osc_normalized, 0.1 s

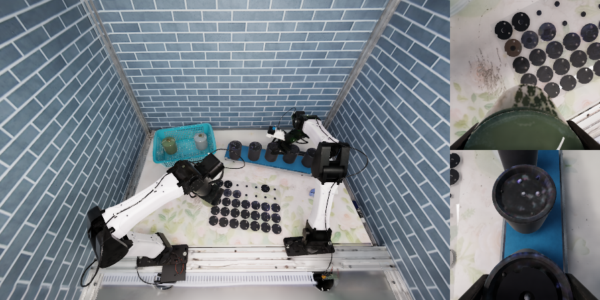R 453 -239 131, 14 58 -80, 97 -26 -3, 69. L 181 101 202, 25 -17 -95, -58 -82 0, 78. Camera -154 53 883, 63 -3 -78, -6 -100 -1

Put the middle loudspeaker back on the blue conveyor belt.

[0.000, 0.000, -0.013, 0.000, 0.000, 0.000, -0.27, 0.000, 0.000, 0.000, 0.000, 0.000, 0.000, -0.48]
